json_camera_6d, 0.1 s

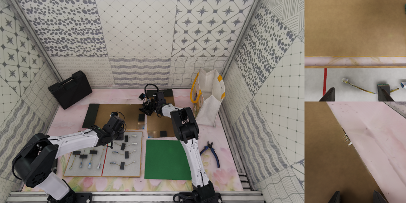R -69 39 1107, -74 3 67, 46 -70 55, 42. L -202 176 924, 2 6 100, 100 2 -2, 54. Camera 896, 0 -63 -77
{"right": {"position": [-0.069, 0.039, 1.107], "rotation": [-0.484, -0.713, -0.507, 0.461, -0.700, 0.545], "gripper": 0.042}, "left": {"position": [-0.202, 0.176, 0.924], "rotation": [0.021, -0.998, 0.061, 1.000, 0.020, -0.018], "gripper": 0.054}}

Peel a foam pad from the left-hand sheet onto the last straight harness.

{"right": {"position": [-0.065, 0.052, 1.114], "rotation": [-0.500, -0.734, -0.460, 0.476, -0.677, 0.562], "gripper": 0.042}, "left": {"position": [-0.165, 0.148, 0.943], "rotation": [-0.007, -0.999, 0.031, 1.000, -0.007, -0.024], "gripper": 0.055}}
